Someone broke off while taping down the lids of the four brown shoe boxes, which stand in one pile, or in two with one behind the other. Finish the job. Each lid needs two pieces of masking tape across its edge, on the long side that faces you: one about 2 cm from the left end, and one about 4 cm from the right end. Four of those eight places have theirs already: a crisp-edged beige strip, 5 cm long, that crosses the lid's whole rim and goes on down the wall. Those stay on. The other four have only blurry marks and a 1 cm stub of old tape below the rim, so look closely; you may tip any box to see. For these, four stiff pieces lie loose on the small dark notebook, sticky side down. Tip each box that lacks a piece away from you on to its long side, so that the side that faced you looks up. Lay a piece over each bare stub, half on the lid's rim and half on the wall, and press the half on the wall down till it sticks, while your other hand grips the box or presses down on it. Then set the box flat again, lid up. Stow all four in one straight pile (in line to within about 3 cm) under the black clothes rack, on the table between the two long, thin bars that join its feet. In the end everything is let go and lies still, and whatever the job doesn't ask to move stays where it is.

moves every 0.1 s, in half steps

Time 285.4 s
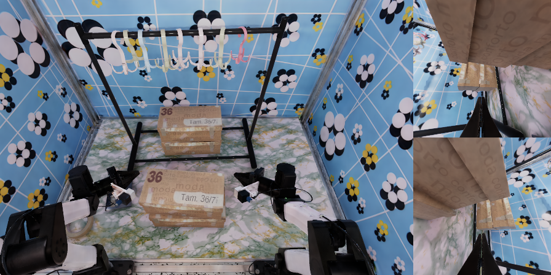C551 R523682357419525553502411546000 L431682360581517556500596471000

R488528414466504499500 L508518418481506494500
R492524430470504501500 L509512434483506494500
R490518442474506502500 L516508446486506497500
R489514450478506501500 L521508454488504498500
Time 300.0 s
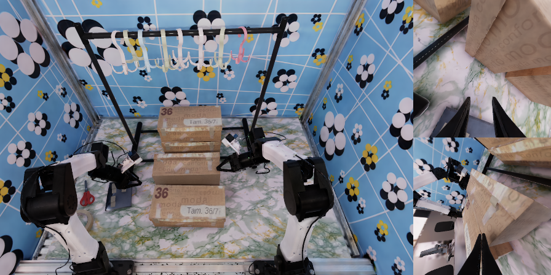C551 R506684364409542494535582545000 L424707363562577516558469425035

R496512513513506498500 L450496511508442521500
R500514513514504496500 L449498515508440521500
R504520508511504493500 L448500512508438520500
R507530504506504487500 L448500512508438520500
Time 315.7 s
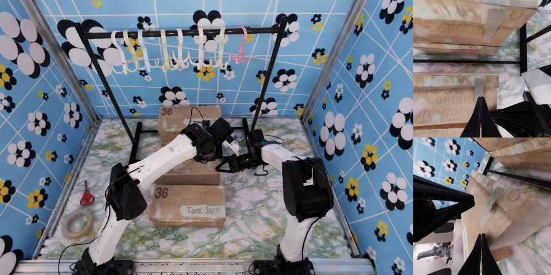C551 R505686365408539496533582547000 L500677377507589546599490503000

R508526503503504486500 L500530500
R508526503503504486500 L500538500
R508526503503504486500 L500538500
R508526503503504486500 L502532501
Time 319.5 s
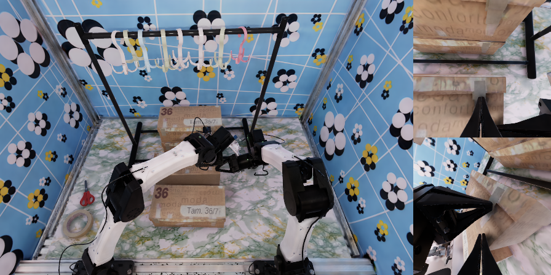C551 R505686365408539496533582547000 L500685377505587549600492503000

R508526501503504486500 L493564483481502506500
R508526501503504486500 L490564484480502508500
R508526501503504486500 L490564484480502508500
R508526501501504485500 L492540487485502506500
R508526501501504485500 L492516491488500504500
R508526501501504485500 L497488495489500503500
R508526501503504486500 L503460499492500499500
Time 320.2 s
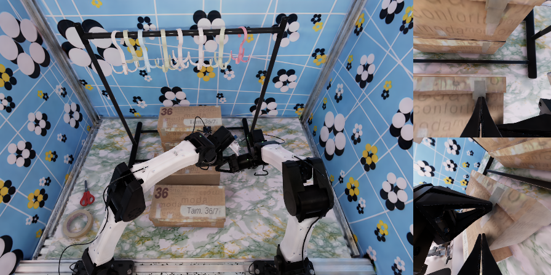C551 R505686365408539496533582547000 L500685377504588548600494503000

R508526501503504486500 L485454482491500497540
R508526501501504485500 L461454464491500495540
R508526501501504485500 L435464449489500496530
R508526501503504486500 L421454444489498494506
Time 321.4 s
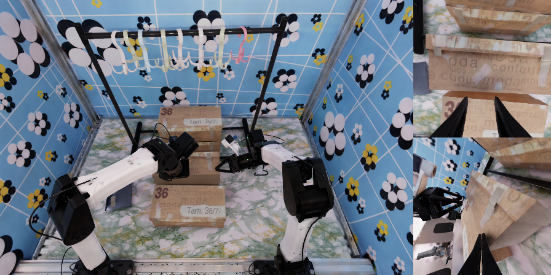C551 R505686365408539496533582547000 L467681358499593537600498508043

R508526501501504485500 L425494473499502491500
R508526501501504485500 L427496474499502491500
R508526501501504485500 L430500477499502489500
R508526501503504486500 L431504479501504490500
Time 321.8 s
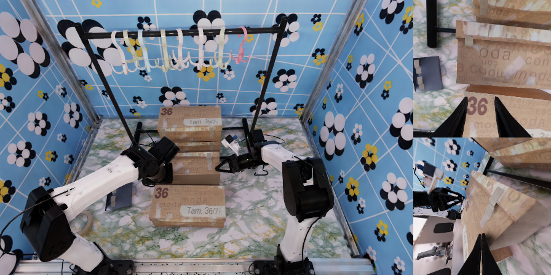C551 R505686365408539496533582547000 L455683354499594535600498509043

R508526501503504486500 L431506479501504492500
R508526501501504485500 L432508482503504492500
R508526501501504485500 L434510484503504491500
R508526501501504485500 L434512484503504491500
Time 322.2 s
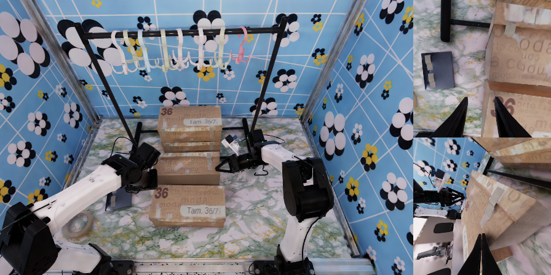C551 R505686365408539496533582547000 L441687350498594534599498511043

R508526501501504485500 L435514487505506491500
R508526501501504485500 L435516491507506492500
R508526501501504485500 L437518494508506494500
R508526501501504485500 L435518498510506495500
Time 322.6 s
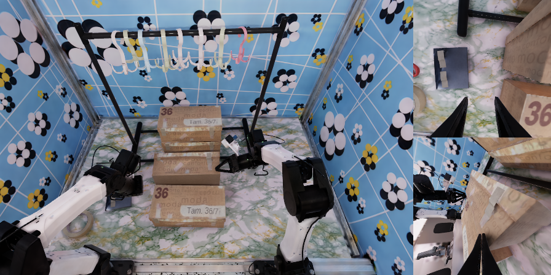C551 R505686365408539496533582547000 L427693347497594533599498514043

R508526501503504486500 L436516502510508495500
R508526501501504485500 L435516506512508496500
R508526501501504485500 L436516510513506498500
R508526501501504485500 L437518513513504498500
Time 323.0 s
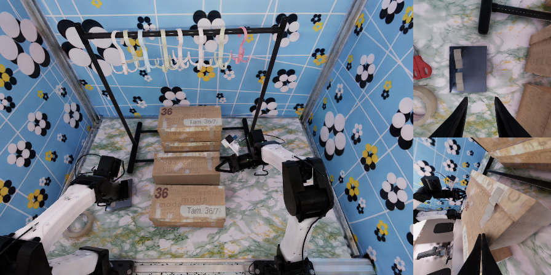C551 R505686365408539496533582547000 L412699345495594534598499517043

R508526501501504485500 L441516518513504500500
R508526501503504486500 L460506520513506498500
R508526501501504485500 L475512517509506497500
R508526501501504485500 L485518512503504497500
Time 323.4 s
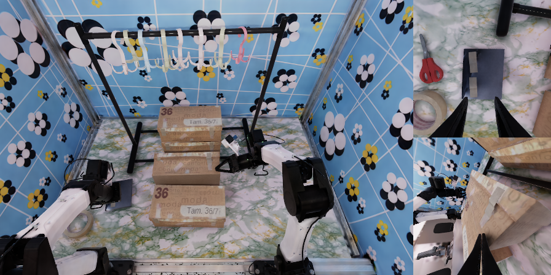C551 R505686365408539496533582547000 L404703346492593536598501519043

R508526501501504485500 L487526506499500496500
R508526501501504485500 L489522507
R508526501501504485500 L491514508502500494500
R508526501501504485500 L493510508502500494500
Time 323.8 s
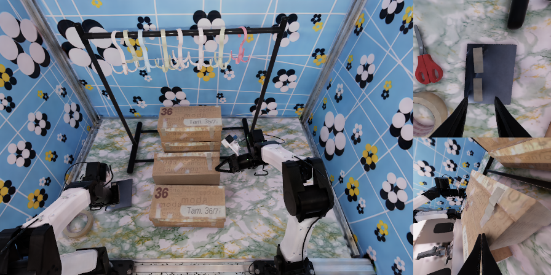C551 R505686365408539496533582547000 L401708345491594532598502521043

R508526501501504485500 L497508509
R508526501503504486500 L497508508502500494500
R508526501501504485500 L496508505502498494500
R508526501501504485500 L496508505
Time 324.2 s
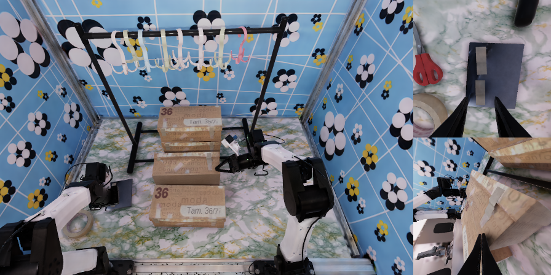C551 R505686365408539496533582547000 L399710345491595531598503522043

R508526501503504486500 L498504506
R508526501501504485500 L502500507
R508526501501504485500 L504494508504502495500
R508526501501504485500 L506494508504502495500
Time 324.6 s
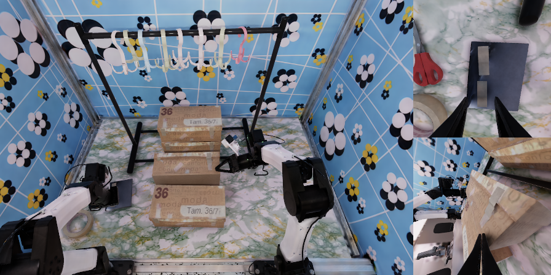C551 R505686365408539496533582547000 L399711345490595530597503523043

R508526501501504485500 L506494506504502495500
R508526501501504485500 L506494508504502495500
R508526501501504485500 L504494508
R508526501501504485500 L502494507
R508526501503504486500 L503494505
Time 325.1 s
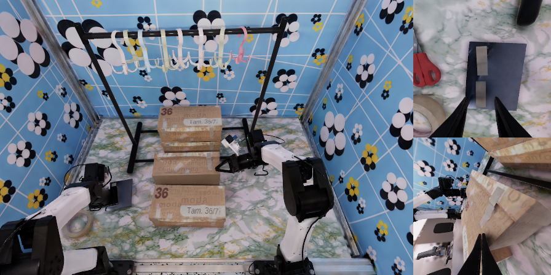C551 R505686365408539496533582547000 L399711345492595531597501522043

R508526501501504485500 L501494504
R508526501501504485500 L501494504
R508526501503504486500 L501494504
R508526501503504486500 L499494504
R508526501501504485500 L499494504
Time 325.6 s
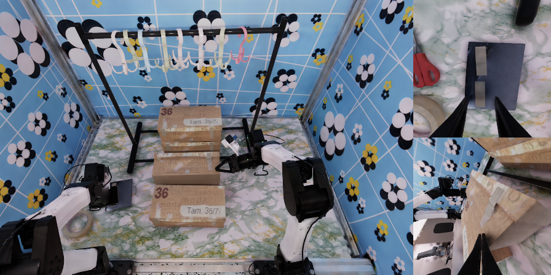C551 R505686365408539496533582547000 L399711345493595531598500522043

R508526501501504485500 L499494504
R508526501501504485500 L499496504
R508526501501504485500
R508526501501504485500
R508526501503504486500
R508526501501504485500
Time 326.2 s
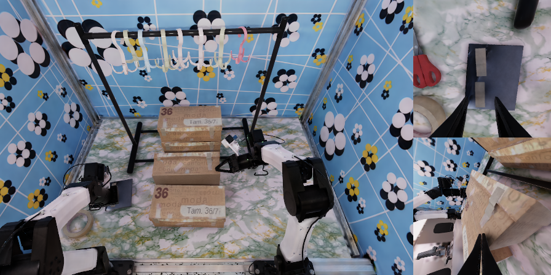C551 R505686365408539496533582547000 L399711346493594532598500522043

R508526501501504485500
R508526501501504485500
R508526501501504485500
R508526501501504485500 L498504499
R508526501501504485500 L496508499502498501500
R508526501503504486500 L496514499
R508526501501504485500 L496520499
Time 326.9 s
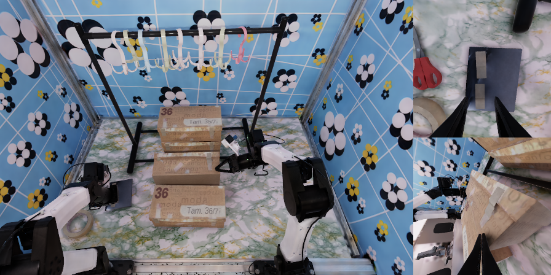C551 R505686365408539496533582547000 L399710347493594534598500522043

R508526501501504485500 L498528493
R508526501501504485500 L500534487
R508526501503504486500 L499538483494498500500
R508526501501504485500 L499538485494498500500
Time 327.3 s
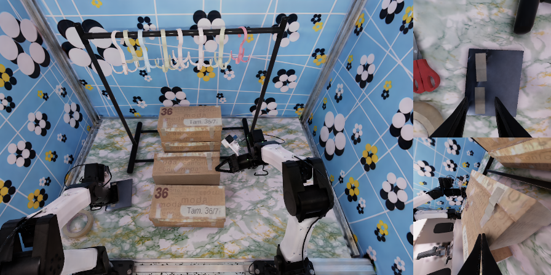C551 R505686365408539496533582547000 L399712348492593535597500522043

R508526501501504485500 L501538485494498500500
R508526501501504485500 L501538485
R508526501501504485500 L501538485
R508526501501504485500 L501538485
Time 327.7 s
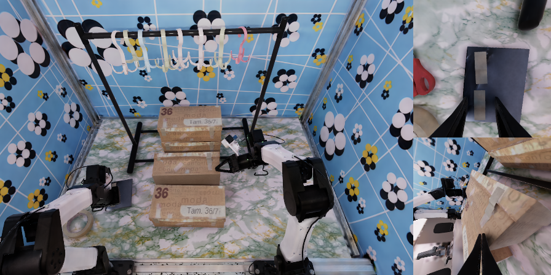C551 R505686365408539496533582547000 L399715348492593535597500522043

R508526501501504485500 L501536484
R508526501501504485500 L501540477492498497500
R508526501501504485500 L500500500500500500500
R508526501501504485500 L500500500
